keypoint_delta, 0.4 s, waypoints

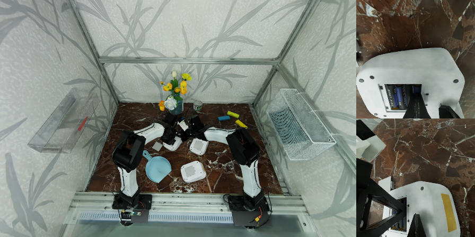R -7 827 519, -75 61 24, 55 38 74, 0. L -43 842 501, 19 94 28, 51 -34 79, 1. Camera 892, 0 78 62, 100 0 0

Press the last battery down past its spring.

R502485499503506499504506499 L493455494520495520462516458
